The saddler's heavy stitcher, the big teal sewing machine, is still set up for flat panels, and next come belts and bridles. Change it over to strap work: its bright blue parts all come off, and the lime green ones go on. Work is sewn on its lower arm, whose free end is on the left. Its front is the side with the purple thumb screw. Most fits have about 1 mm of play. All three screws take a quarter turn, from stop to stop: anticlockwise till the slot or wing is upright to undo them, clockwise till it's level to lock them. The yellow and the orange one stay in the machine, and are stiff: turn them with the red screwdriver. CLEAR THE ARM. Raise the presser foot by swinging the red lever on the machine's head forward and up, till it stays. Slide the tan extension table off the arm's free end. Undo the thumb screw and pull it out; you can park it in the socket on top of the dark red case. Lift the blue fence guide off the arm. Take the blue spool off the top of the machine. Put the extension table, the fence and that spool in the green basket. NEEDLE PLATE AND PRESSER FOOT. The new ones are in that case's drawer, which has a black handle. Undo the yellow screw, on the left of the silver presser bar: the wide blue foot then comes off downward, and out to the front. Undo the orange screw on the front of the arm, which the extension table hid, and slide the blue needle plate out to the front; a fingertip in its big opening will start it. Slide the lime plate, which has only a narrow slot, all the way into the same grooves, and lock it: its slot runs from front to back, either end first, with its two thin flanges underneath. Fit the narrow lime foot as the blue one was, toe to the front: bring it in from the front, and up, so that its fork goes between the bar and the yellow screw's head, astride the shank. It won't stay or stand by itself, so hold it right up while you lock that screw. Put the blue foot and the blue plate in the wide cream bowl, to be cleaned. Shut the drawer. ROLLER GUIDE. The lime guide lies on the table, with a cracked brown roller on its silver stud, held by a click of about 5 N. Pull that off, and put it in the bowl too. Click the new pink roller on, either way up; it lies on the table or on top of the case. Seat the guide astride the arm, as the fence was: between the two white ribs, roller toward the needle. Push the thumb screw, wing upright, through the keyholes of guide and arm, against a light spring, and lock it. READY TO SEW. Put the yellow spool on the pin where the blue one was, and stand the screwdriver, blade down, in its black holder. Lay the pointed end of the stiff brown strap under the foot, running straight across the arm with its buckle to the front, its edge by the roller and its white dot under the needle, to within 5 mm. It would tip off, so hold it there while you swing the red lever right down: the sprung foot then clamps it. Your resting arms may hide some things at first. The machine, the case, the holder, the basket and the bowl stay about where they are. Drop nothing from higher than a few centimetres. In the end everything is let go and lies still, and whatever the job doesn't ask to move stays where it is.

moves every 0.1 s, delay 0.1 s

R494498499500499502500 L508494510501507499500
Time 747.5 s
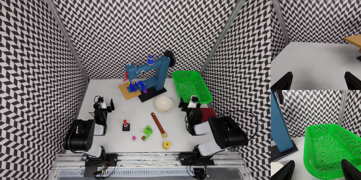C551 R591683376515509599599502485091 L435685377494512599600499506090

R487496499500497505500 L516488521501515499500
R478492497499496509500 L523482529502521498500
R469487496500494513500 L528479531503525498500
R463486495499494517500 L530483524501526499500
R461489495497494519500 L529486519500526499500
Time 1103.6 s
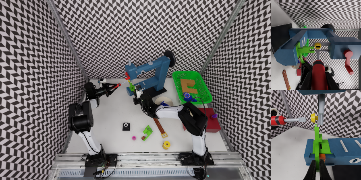C551 R490677389454523586588502547009 L459664394589500545500400499022

hold
hold
R501502500
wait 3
R501502501
R502502502
R503502502
R503502502
R502502503
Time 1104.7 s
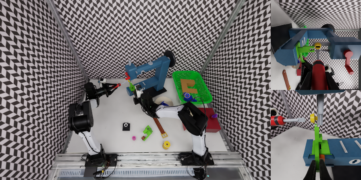C551 R490677389453523585588502548009 L459664394589500545500400499022

R501502504
R500502505
R499502505
R499502506
R498502506
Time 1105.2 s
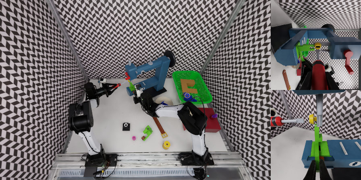C551 R490677391453523585588502548009 L459664394589500545500400499022

R498502506
R499502506
R500502504
R500502502
R501502501
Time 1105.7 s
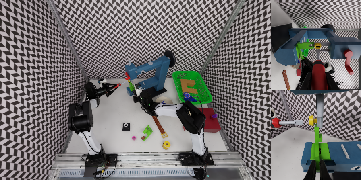C551 R489677393453524585588502548009 L459664394589500545500400499022

R501502501
R501502501
R501502501
R501502501
R501502501
R501502501
R501502501
R501502501
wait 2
R501502501
hold
R501498501
R500495500502501501493
R500491500503501501493
R500488500503501502493
R499485500504501503493
R499482500505500503493
R499478499506500504493
R498475499507501504493
R498472499508500505493
R498469499509500505493
R498469499509500506493
R497469499509500506493
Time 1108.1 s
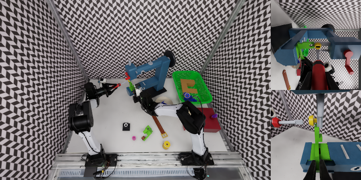C551 R489677393453524585588500548009 L459664394589500545500400499022

R497469499508500507493
R497469499508500507493
R497469499508500507493
R497469499508500507493
R497470499508500507493
R498470499508500507493
R498473499507500506493
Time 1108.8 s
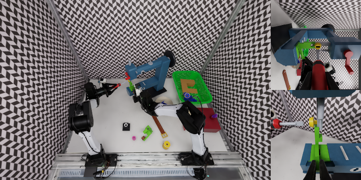C551 R489675393453521586588500548009 L459664394589500545500400499022

R499478499505500505493
R500484499503500503493
R501487499502500502493
R501489499
R501491499
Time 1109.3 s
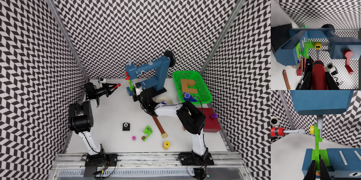C551 R489672393453516587588501547009 L459664394589500545500400499022

R501491499
R500491499
R500491499
R500492499
R500492500
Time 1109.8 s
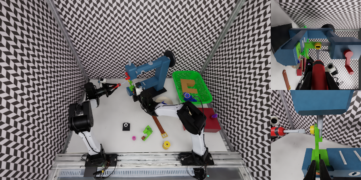C551 R489672393453517587588500547009 L459664394589500545500400499022

R500492500
R500493500
R500493500
R500493501
R500496500501500501493 L502500502
R500499500500500500493 L505500504
L506499506
L509500507
L507501505
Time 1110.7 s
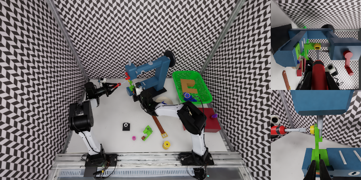C551 R489672393453518587588500547009 L460664395589499545500400498022

L505502503
L502502502
L502501501
L502501501
L502501501
L502501501
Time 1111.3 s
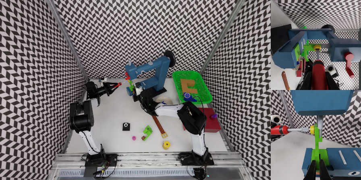C551 R489672393453518587588500547009 L461664396589500546500400499022

L502501500
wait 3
L501500501
L502500501
L504500502
L504500502
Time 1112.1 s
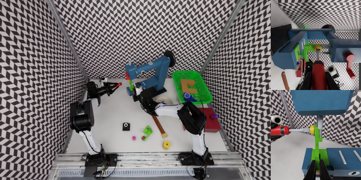C551 R489672393453518587588500547009 L462664396589500545500400499022

L504499502
L503499502
L502499502
hold
hold
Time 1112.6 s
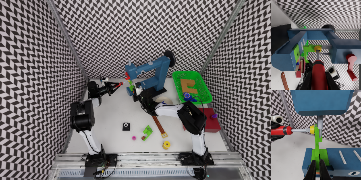C551 R489672393453518587588500547009 L463664397589500545500400499022

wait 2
L500500500507500504490
L501500501514500507490
L501500501520500510490
L501500501523500511490
L501500501524499512490
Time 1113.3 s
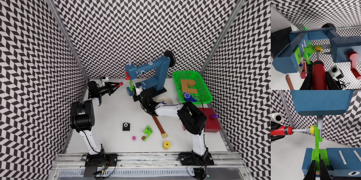C551 R489672393453518587588500547009 L463664397589500545508401485022

L501499501525499513490
L501499501526499513490
L501499501526499513490
L501499501526499513490
L501499501526499513490
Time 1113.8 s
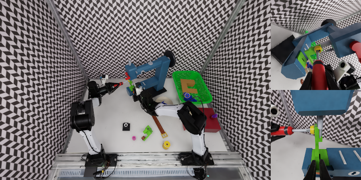C551 R489672393453518587588500548009 L463664397589500545521412458021

L501499501526499514490
L501499501527499514490
L501499501526499514490
L501499501526499513490
L501499501525499513490
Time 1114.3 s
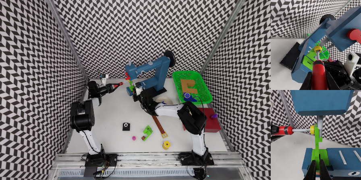C551 R489672393453518586588500548009 L463664397589500545533431436022

L501499500525499513490
L501499500526499513490
L501499500526499513490
L501499500526499513490
L501499500526499513490
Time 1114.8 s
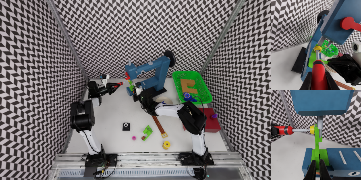C551 R489672393453518586588500548009 L463664397589501545542461418022

L501499500526499513490
L501499500526499513490
L501499500526499513490
L501499500526499513490
L501499500526499513490
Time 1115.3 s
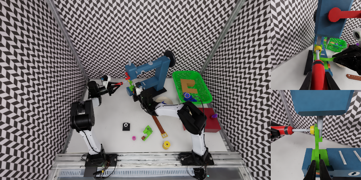C551 R489672393453518587588500548009 L463664397589501545545489411022

L501499500527499513490
L502499499520499510490
L502499499513499506490
L502499499507499504490
L502499499504499502490
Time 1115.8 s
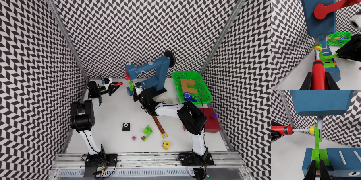C551 R489672393453518587588500548009 L463664397589501545545515412022

L502499499504499502490
L502499499503499501490
hold
hold
hold
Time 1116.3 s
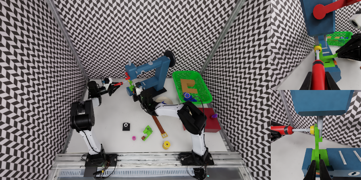C551 R489672393453518587588500548009 L463664397589501545545517412022

hold
hold
L499499499495500498490
L497499499489499495490
L494500498487499493490
L491500497485499492490
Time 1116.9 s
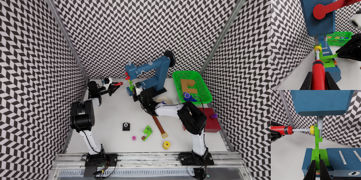C551 R489672393453518587588500547009 L463664397589501546545515412021

L487500494487499493490
L483499492488500494490
L482499490490500495490
L480499490491501496490
L482499490492501496490
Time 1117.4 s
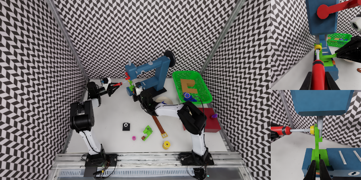C551 R489672393453518587588500547009 L460665397588501548548508412021

L485496490493502497490
L487496488493503497490
L486495487494503497490
L488495488495503497490
L490496489494503497490
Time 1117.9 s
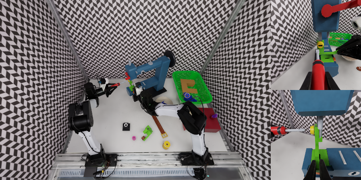C551 R489672393453518587588500547009 L457665396587501549549507413022

L493496490495503497490
L494495491495503497490
L494495491495503497490
L494494492495503497490
L495495493495502497490
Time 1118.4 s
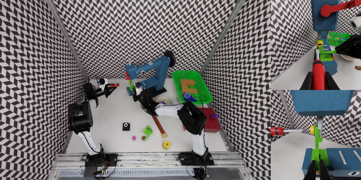C551 R489672393453518587588500547009 L455665394588501548548506412022

L497498495496502498490
L500501497496501498490
L500502499
hold
hold
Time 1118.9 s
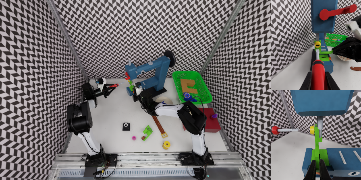C551 R489672393453518587588500547009 L455664393589501546546501411022

hold
hold
R500500500500500500529
R500500500500500500529
R499504499498499499521
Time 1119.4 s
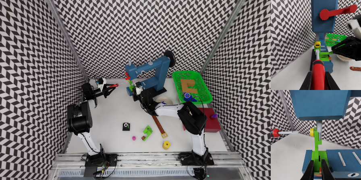C551 R489664394454509588589503546036 L455664393589501546546501411022

R498530498493498493500
R496553498488498488500
R496557498487498487500
R500551494489498488500
R504541490491498490500
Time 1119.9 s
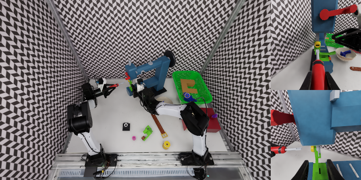C551 R490662394454507589589504546036 L455664393589501546546501411022

R507527486493498493500
R507513484496499496500
R507502482497499498500
R507493480
R506487480
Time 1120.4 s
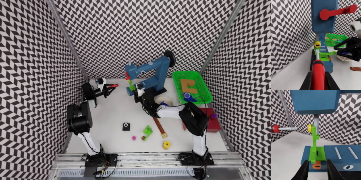C551 R492672390454516588589501546036 L455664393589501546546501411022

R507488483
R507491485
R507493487
R506493487
R506492487
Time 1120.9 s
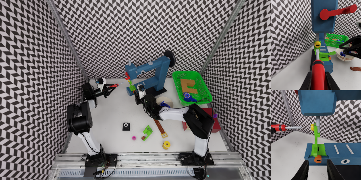C551 R494670385453516587588500547036 L455664393589501546546501411022

R506491487
R505491490
R504491493
R503492495
R502494495
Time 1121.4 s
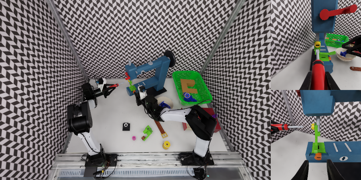C551 R495669383453516587588501547036 L455664393589501546546501411022

R502495496
R501498497
R501503499
R501505500
R500505500
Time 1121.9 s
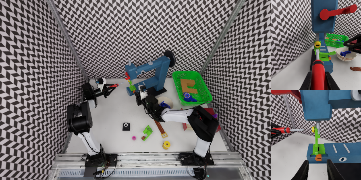C551 R496667382453514587588502547036 L455664393589501546546501411022

R500504500
R500502500
hold
hold
hold
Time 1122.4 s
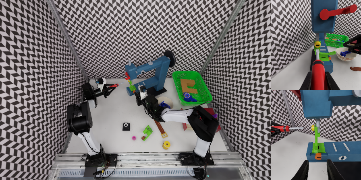C551 R496667382453515587588501547036 L455664393589501546546501411022

hold
R510504498495504503500 L504501495499499502490
R520508496489509506500 L509501490497498503490
R530511494485514509500 L514501481494496506490
R534510494483517511500 L518499474492494508490
R535512494482518511500 L522504467488493511490
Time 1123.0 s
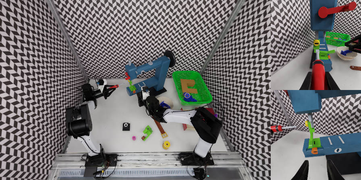C551 R502669380461523589592512537036 L457663389586506551551501414022

R535516494482518511500 L523512462485493514490
R528516496486514508500 L516518472485494512490
R530518495485515507500 L513523471483494513490
R532519494484516508500 L513526469480494515490
R536518492482518509500 L514524464478494518490
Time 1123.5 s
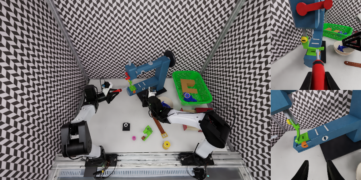C551 R512673377473536589594529517036 L463664377579526556558499419022

R539518492482519510500 L514519463479495519490
R540520491481520510500 L510517467479495520490
R540521490480521510500 L507515471479495520490
R539522489480521509500 L505514473479495521490
R538520489480521510500 L504514472479495521490
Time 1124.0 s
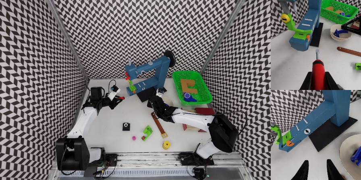C551 R525680373487553584590541488036 L469669365566556550563495422022

R537516489482521510500 L503514472480495521490
R535512489482520511500 L502513472480495520490
R533511487482520512500 L501513472480494520490
R532511487482520512500 L501512472480494520490
R531511485482519511500 L501513471479493521490
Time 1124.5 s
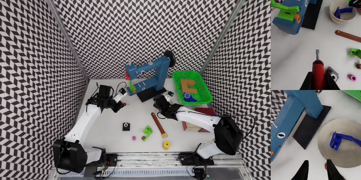C551 R539686368499569572578546457036 L472673356548580538566496425022

R530512484481519511500 L500513470478492521490
R530510483481519511500 L499512469479492521490
R529509483481519511500 L498511468479491521490
R528508482482519511500 L497511467479491521490
R528508481481519511500 L497511467479491522490
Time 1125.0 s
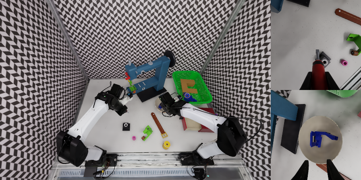C551 R551691363505583555557542430036 L474677345524595519569497428021

R527508480481519511500 L496511469481492521490
R526507479481518511500 L496511470482492521490
R524508479481518511500 L494515476486493516490
R523508478481518510500 L494519483490494512490
R522509479481518510500 L494515489494495508490
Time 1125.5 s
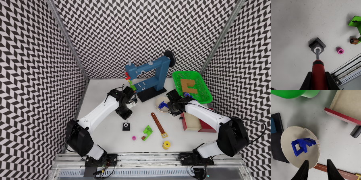C551 R562694357505594535532532411036 L475682338505600503573499432021

R521510479480518510500 L495511491495496506490
R513508483485512507500 L498507493496497504490
R510509484485511507500 L499505494496498503490
R509511485485510506500 L499505494496498503490
R510512485485511506500 L499505494496498503490
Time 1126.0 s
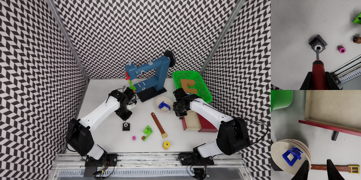C551 R568696353500598522514522403036 L474684337502600502574500433021

R509509489487508504500 L499504494497499503490
R506508489489507504500 L498502495497499502490
R505507489489506503500 L498501496
R506507490489507503500 L498500497
R507508489489507503500
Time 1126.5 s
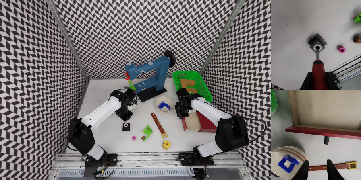C551 R571699351497599513502513401036 L474685336500600500575500434022

R507508489489507503500
R506507489490506503500
R504506490491504502500
R503505491492502502500
R502505492492501501500
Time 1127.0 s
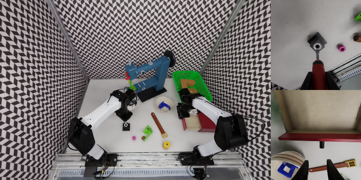C551 R573700349494599508495508400036 L474685335500600499575500434022

R502505492493501500500
R502504492493501500500
R502503493493501500500
R502503494494501500500
R501501497497500500500
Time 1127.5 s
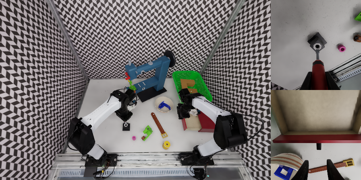C551 R574702348493600503494503400036 L474685335500600499575500434022

hold
hold
hold
hold
hold
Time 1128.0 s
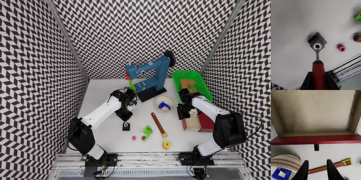C551 R574702347493600502494501400036 L474685335500600499575500434022

hold
L500503501
L500506500
L500508500
L499511498
L498514498
L498514497
L499511498
L500507499
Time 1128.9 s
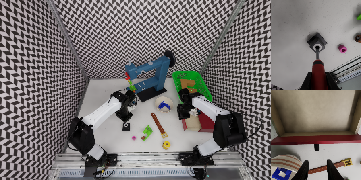C551 R574702347493600502494501400036 L474687335499600498575499434022

L500505499
L499504499
L499504498
L499504498
L499504498
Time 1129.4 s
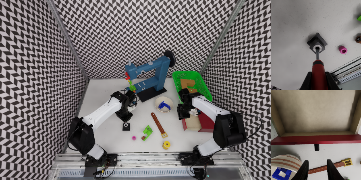C551 R574702347493600502494501400036 L474688335499600498575499434022

L499502499
hold
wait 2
L500502500
L499505499
L499507500
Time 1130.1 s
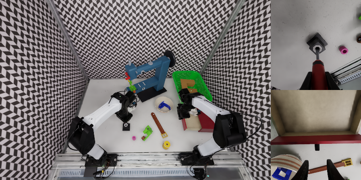C551 R574702347493600502494502400036 L474690335499600498575499434022

L500507500
L501510501
L500513500
L500514501
L500513501
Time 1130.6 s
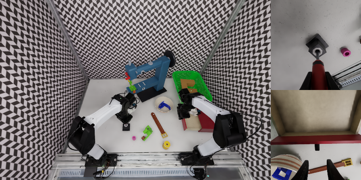C551 R574702347493600502494502400036 L474695334499600498575499434022

L501511502
L501507502
L501507501
L501508501
L500510501
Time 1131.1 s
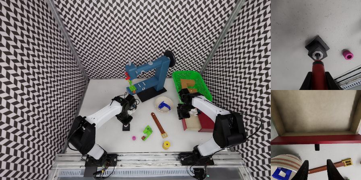C551 R574702347493600502494502400036 L474698334500600499575500434022

L500510501
L501508502
L501506502
L501504501
L500504501
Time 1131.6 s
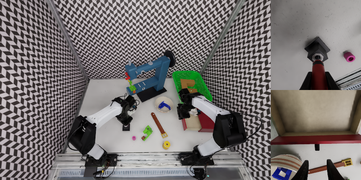C551 R574702347493600502494502400036 L474699335500600500575500434022

L499504500
L499503500
L499502500
hold
hold
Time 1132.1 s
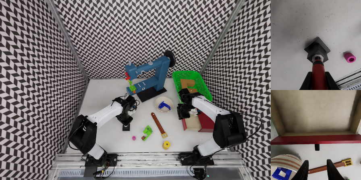C551 R574702347493600502494502400036 L474700335500600499575499434022

hold
L500500500500499500540
L500500500500499500540
L500500500500499500540
L500500500500499500515
L500500500500499500510
hold
